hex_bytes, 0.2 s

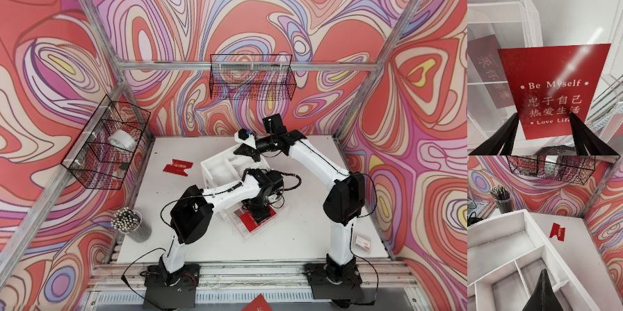R 12 610 515, -89 44 4, -2 -13 99, 0. L 88 787 328, 2 100 -6, 53 -6 -85, 67. Camera 879, 0 77 63, 100 0 0

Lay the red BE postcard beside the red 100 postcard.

800800800800800800FFF80C7FA7F27FF81B80F4B2
